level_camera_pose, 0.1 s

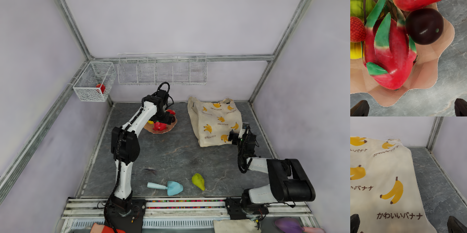R 395 765 500, 26 31 91, 96 -11 -24, 96. L -85 730 565, 7 96 28, 97 0 -25, 92. Camera 882, -1 77 64, 100 1 0
R599691375526531591596489476096 L479682391507596528597500475092

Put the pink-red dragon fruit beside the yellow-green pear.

L476681394510595530599494485093
